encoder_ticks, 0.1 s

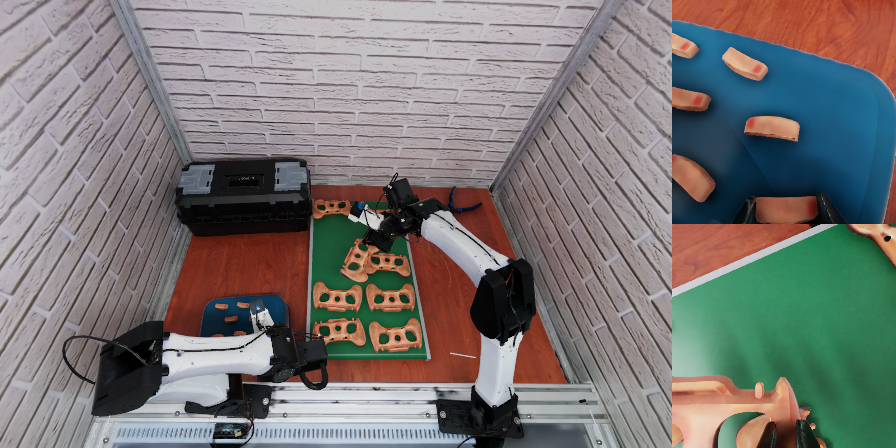R joints 29 117 104 -50 -20 -37, 411 -15 147, 19 51 -84, 94 -35 1, 12. L joints -69 67 32 -67 -44 -104, 147 240 80, 59 38 -71, 50 -86 -5, 30. Camera -110 72 900, 60 1 -80, 6 -100 4
2376,3383,3231,1477,1820,1631,12,1263,2812,2414,1287,1546,866,30

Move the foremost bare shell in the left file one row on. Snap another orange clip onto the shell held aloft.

2376,3383,3231,1477,1820,1631,0,1257,2806,2415,1291,1531,853,0
